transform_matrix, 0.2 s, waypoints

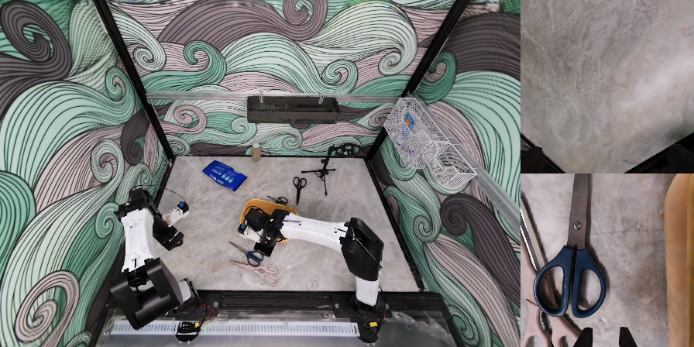R 189 49 61, 5 16 -99, 91 -40 -2, 18. L 202 390 138, 14 -10 -99, -60 -80 -1, 88. Camera -124 65 893, 64 0 -77, 1 -100 1
right matrix: 0.402 0.914 0.046 0.189 0.900 -0.404 0.161 0.049 0.166 -0.023 -0.986 0.061; gripper: 0.018
left matrix: 0.787 -0.602 0.139 0.202 -0.594 -0.799 -0.098 0.390 0.170 -0.006 -0.985 0.138; gripper: 0.088

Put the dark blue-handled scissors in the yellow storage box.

right matrix: 0.476 0.871 0.122 0.194 0.843 -0.491 0.220 0.060 0.252 -0.002 -0.968 0.069
left matrix: 0.788 -0.600 0.139 0.202 -0.592 -0.800 -0.097 0.390 0.169 -0.006 -0.986 0.138; gripper: 0.089
